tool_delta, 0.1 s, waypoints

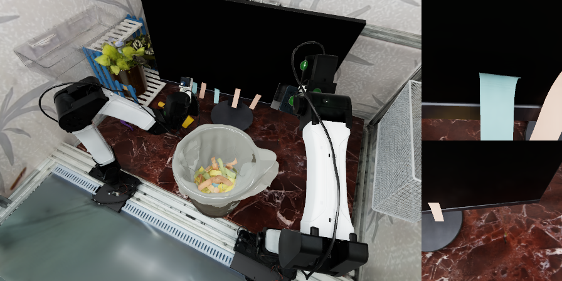R 247 463 447, 21 67 71, 93 8 -36, 94. L -71 647 663, 30 24 92, 95 -4 -30, 16. Camera 811, 0 82 57, 100 0 0

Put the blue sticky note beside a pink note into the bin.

R500500500 L503499491500500500491
